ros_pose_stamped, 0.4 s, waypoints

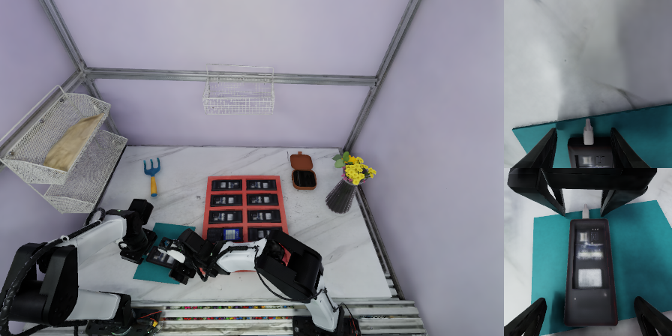R 182 181 30, 16 68 -72, 97 -23 -1, 88. L 203 309 23, 0 10 -99, 97 -25 -3, 54. Camera -98 -54 862, 65 0 -76, 3 -100 3
right_pose: {position: {x: 0.1821, y: 0.1806, z: 0.0305}, orientation: {x: -0.729, y: -0.573, z: -0.292, w: 0.235}}
right_gripper: {position: 0.0880}
left_pose: {position: {x: 0.2033, y: 0.3092, z: 0.0230}, orientation: {x: -0.792, y: -0.609, z: -0.029, w: 0.041}}
left_gripper: {position: 0.0543}

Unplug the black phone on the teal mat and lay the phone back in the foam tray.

right_pose: {position: {x: 0.1821, y: 0.1815, z: 0.0281}, orientation: {x: -0.730, y: -0.571, z: -0.294, w: 0.233}}
right_gripper: {position: 0.0883}
left_pose: {position: {x: 0.2095, y: 0.3146, z: 0.0234}, orientation: {x: -0.772, y: -0.623, z: -0.098, w: 0.086}}
left_gripper: {position: 0.0316}
